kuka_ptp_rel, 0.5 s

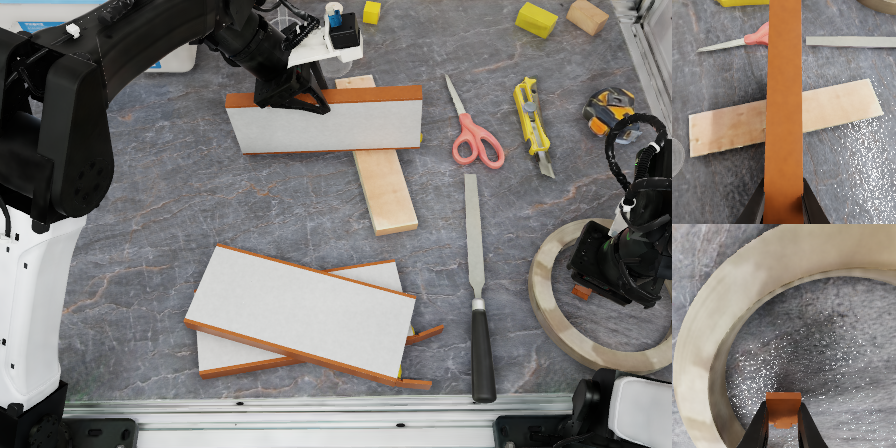R joints -15 70 31 -40 -3 15, 201 -349 25, 20 -1 -98, -49 -87 -9, 20. L joints -25 131 116 -54 37 59, 425 -5 115, -1 -64 -77, -100 3 -1, 22. Camera -119 -8 727, 50 -2 -87, -1 -100 2

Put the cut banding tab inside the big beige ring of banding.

R: PTP_REL {A1 0.09, A2 0.19, A3 -0.40, A4 0.57, A5 0.05, A6 0.12}
R: GRIP(35.5)
L: PTP_REL {A1 0.01, A2 0.08, A3 0.13, A4 -0.13, A5 0.04, A6 0.00}
L: GRIP(0.0)
